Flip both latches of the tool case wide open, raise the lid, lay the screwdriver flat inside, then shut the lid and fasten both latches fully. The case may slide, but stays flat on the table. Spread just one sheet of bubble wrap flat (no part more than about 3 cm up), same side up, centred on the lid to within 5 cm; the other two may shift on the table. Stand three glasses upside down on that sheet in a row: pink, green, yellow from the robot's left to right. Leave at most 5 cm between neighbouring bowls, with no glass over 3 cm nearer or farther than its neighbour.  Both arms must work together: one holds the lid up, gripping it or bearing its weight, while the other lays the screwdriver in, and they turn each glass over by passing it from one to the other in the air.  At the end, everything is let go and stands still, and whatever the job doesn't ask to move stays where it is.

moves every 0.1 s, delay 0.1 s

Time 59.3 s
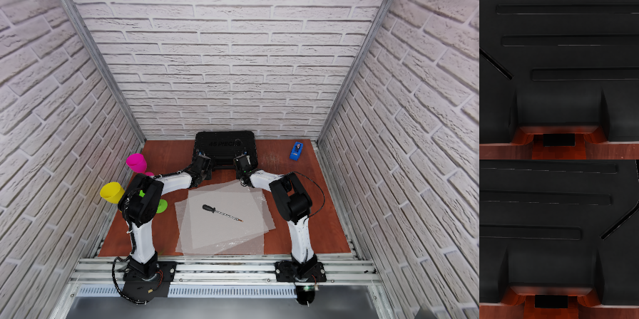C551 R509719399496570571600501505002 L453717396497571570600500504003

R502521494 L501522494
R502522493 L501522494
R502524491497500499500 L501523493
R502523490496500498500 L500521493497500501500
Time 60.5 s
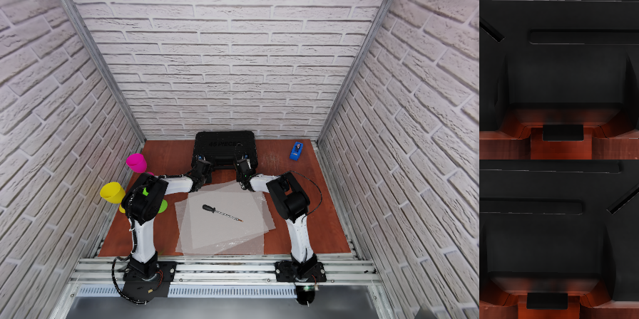C551 R509723400495567574600502505002 L453723395498570571600498505003

R502516490494499498500 L500510493497501502500
R501515491495499498500 L500510494496501501500
R501514491495499498500 L500510494496501501500
R501514491495499498500 L500510494496501501500
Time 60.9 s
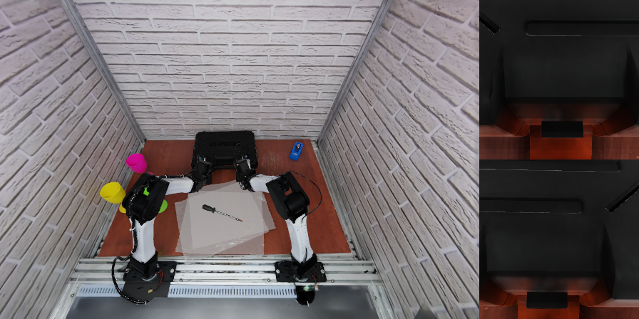C551 R509723399496567574600502504002 L453723395497570572600499506003

R501515491494499498500 L500509495497501501500
R502514491494499498500 L500509495497501501500
R501514491494499498500 L500508495497501501500
R501514491494498498500 L500509495496501500500
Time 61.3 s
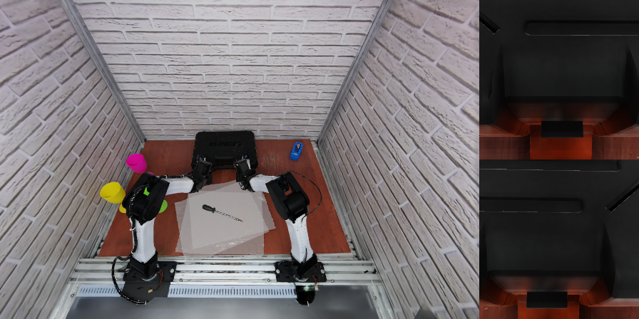C551 R509723399496567574600502504002 L453723395496569572600499506003

R501499490494499499540 L500495493496501501540
R501485489494499499540 L499480491496501501540
R497469485496500505540 L495462487496501502540
R493452484500502512537 L493441488498501502538
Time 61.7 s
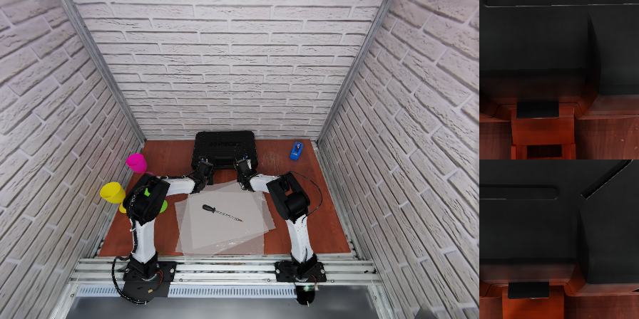C551 R512724398501570572600498501045 L455724392497573568600501503047

R493446492506508524528 L498433497502510506528
R492439505514515535510 L503430509505518510510
R493440517519521543500 L504444518505530518500
R494441524521524547500 L503459521503539524500
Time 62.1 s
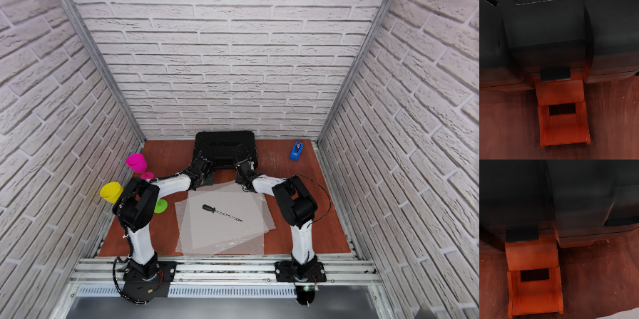C551 R512720390496573568599513492077 L453716387496578562599511493080

R496439528523526549500 L502465522503544528500
R498433530525527550500 L500468525503547530500
R498428530526527551500 L502471526503548531500
R498426530527527551500 L502475526502548531500
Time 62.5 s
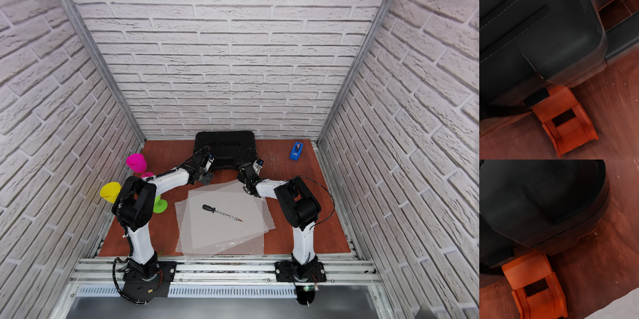C551 R513719392491565575583547469077 L453713390500581559582534453080

R500425530527528551500 L502475525502548531500
R503425528527529550500 L501474526502548530500
R505426527527529548500 L501472526502545528500
R506428524527528547500 L501472526503542526500
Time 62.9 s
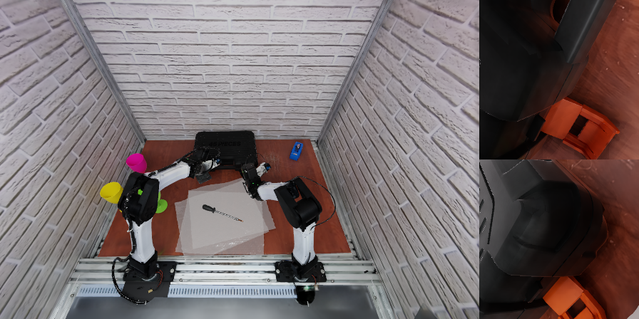C551 R513713396490552585548577458077 L453712394500585553540549422080

R506434521524523539500 L501476526504531518500
R505442517521518532500 L500478524505521511500
R501450513517511521500 L500479524506511504500
R499456510515506514500 L501479525508506499500
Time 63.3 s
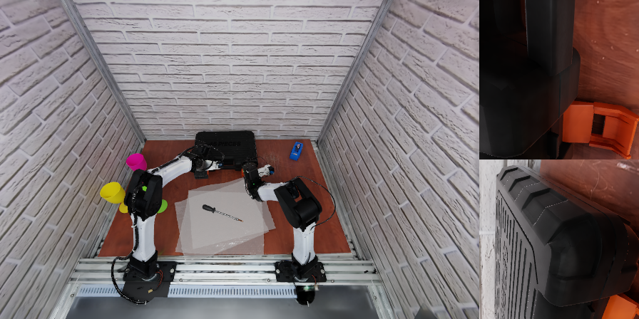C551 R516705399496540591515591461077 L453712398499587550507550414080

R498461509513503509500 L500481525508503498500
R498462509512502507500 L500483526508502497500
R498464508511502506500 L500483526508501496500
R498464508511502505500 L500483524508500496500
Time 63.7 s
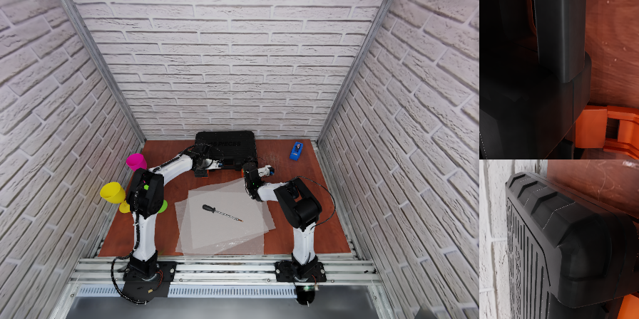C551 R516703400497537593506593463077 L454712401499586550502550414080

R498466507511501505500 L499483521507500496500
R497468506509500504500 L499483519507500497500
R497473505508500503500 L499483518507500497500
R498479504505500502500 L499482517507500497500
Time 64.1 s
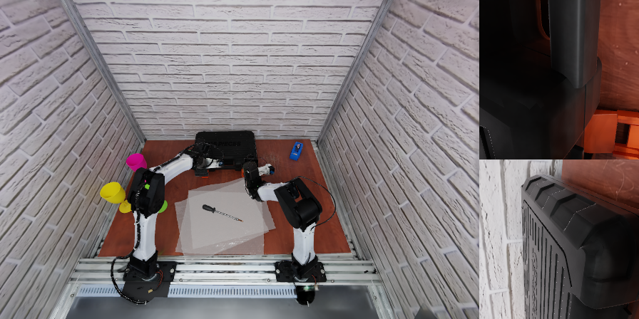C551 R516699401497531595503595469077 L454712402500586551502551414080

R498488503503500501500 L499482517507500497500
R499496501 L499483516507500497500
L501483512506501497500
R500502499 L504485508505501498500
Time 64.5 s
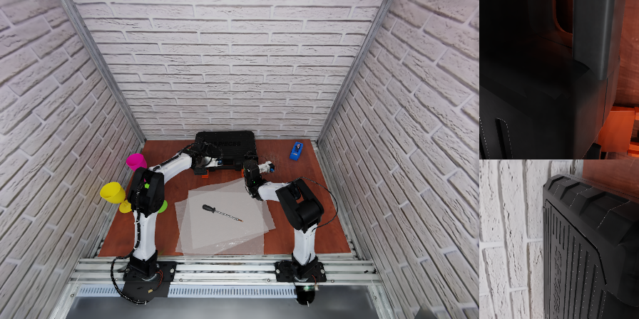C551 R515694402497527596501596473077 L452712405500585552503552415080

R500503499 L505488505503501498500
R500503499 L504491502
R500503499 L502494500
R500503499 L501496499
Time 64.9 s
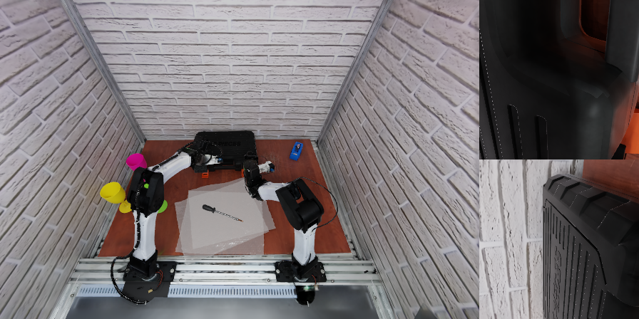C551 R515694402497527596501596473077 L453709407502583555503555417080

R500503499 L499497499
R500503499 L499497499
R500502499 L500497499
L500497499
L499497499
L499497499
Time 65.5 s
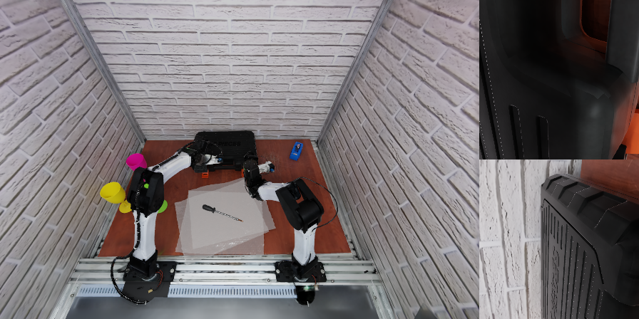C551 R515695402497528596502596472077 L453709407502583555503555417080

L500497499
L500497499
L500497499
L499497500
L500497500
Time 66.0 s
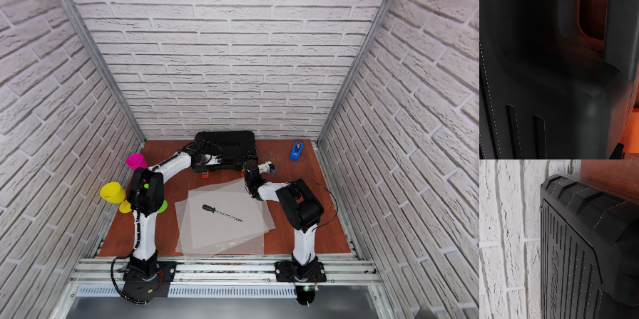C551 R515695402497528596502596472077 L453709407502584555503555416080

L500497500
hold
L499501502
L499504503
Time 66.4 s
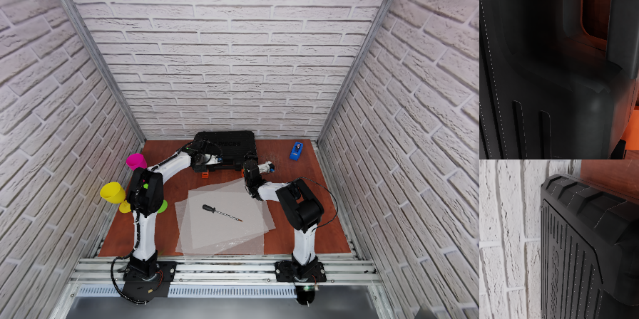C551 R515695402497528596502596472077 L453708407502583555503555417080

L500505508
L500507512
L500509515
L499518515497501502500
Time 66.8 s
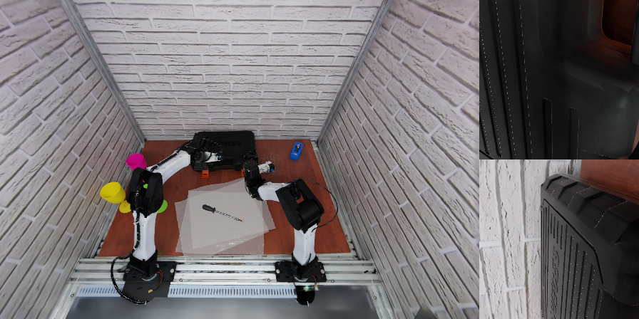C551 R515695402497528596502596472077 L454704409503581558504558419080

L496526515496500503500
L495523519500499502500
L493520523504497501500
L492517527508496501500
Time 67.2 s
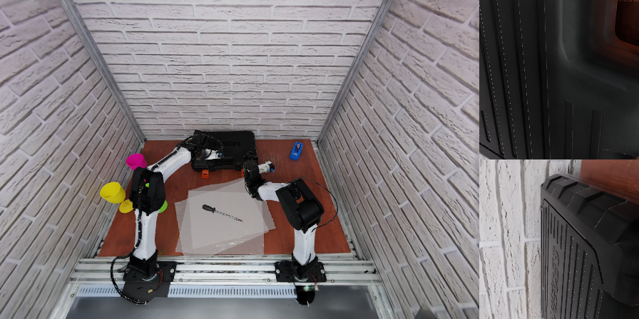C551 R515695402497528596502596472077 L454703411504583556503556417080

L492517528508496501500
L492517529509496501500
L492516529509496501500
L492517529509496501500
L492517529509496501500
L492516529509496501500
L492517529509496501500
L492517529509496501500
L492517529509496501500
L492517529509496501500
L492513530510496500500
L492510531511496500500
L491503534513495500500
L491496537515495499500
L491489539517494499500
L490482542519494499500
L490475545521494498500
L490468547523493498500
L490461550525493497500
L489454553527492497500
L490447554528492496500
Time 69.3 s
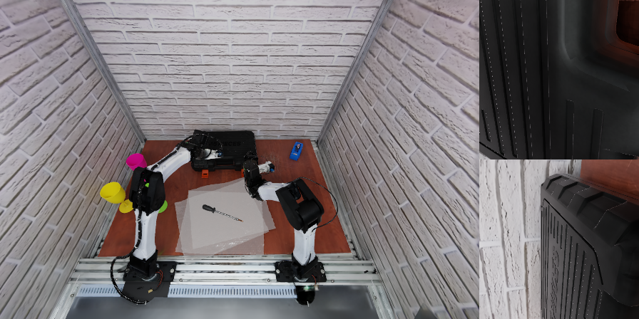C551 R515695402497528596502596472077 L454702411504582557504557418081

L492442555530493496500
L496439553530494495500
L499437551531494494500
L499431552532494494500
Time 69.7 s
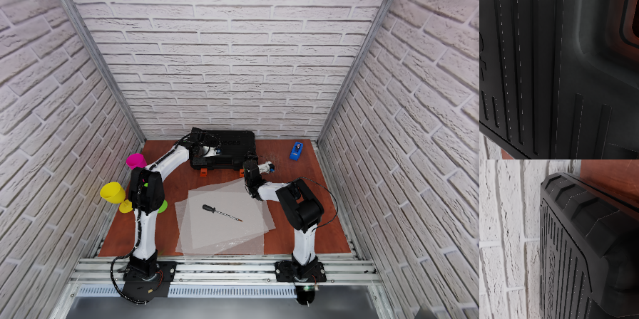C551 R515695402497528596502596472077 L452699414502580559505559420081

L499427552533494494500
L499422552533494494500
L499419552532494494500
L498418549530494494500
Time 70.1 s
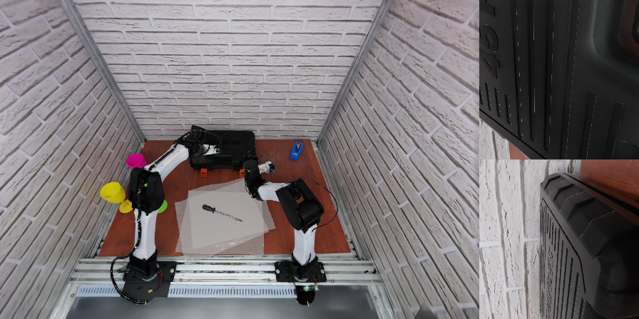C551 R515695402497528596502596472077 L452691418503575566507566425081

L495451524514496498500
L496480509503498501500
L496491505499498502500
L496500505497498502500
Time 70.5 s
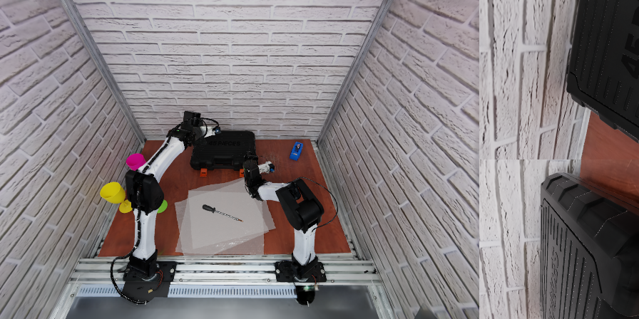C551 R515695402497528596502596472077 L452667427505558582513581442081

L497509506496498503500
L497522507495498503500
L497531507494498503500
L498534507494498503500
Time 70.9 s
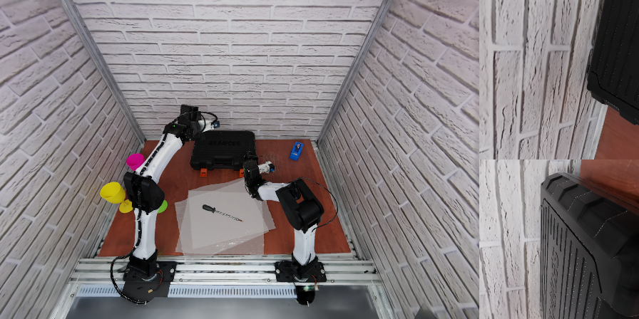C551 R515695402497528596502596472077 L452659427505555583514582445081

L498532508494498503500
L498532508495499503500
L498531509495498503500
L498525507496499503500
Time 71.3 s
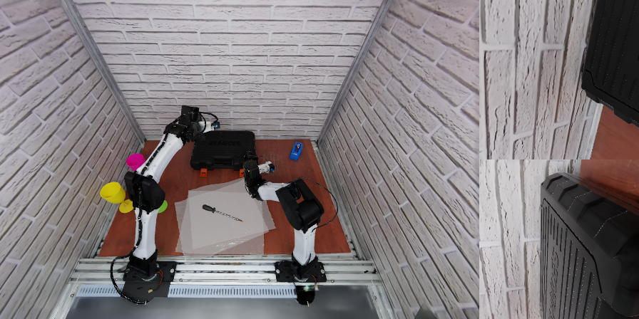C551 R515695402497528596502596472077 L452661427505557582514581443081

L498517505498499502500
L499505502
hold
L500497500
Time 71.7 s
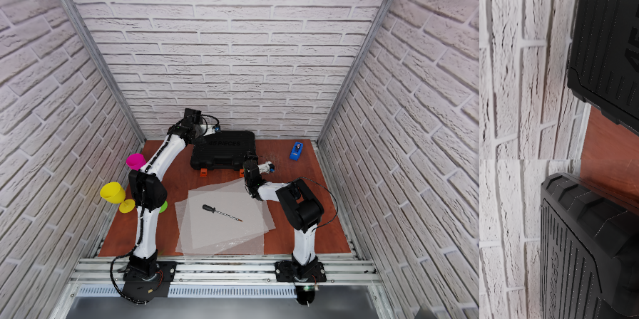C551 R515695402497528596502596472077 L451668428502560580513579440081

L500497500
L501496500
L500493500
L500493500
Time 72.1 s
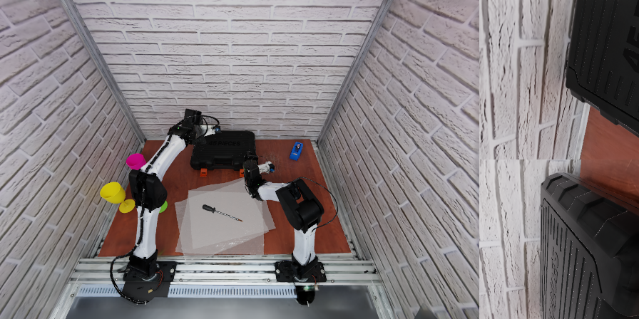C551 R515695402497528596502596472077 L451669428502560580512579440081

L500493499
L500494499
L500494499
L500494499
